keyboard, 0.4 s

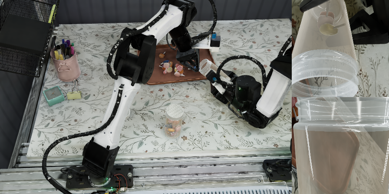R 264 793 754, -31 21 93, 63 -69 36, 53. L 177 742 758, 47 86 -19, -19 -12 -98, 21. Camera 861, 0 77 64, 100 0 0

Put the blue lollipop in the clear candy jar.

R> s1 x40 L> f1 x5
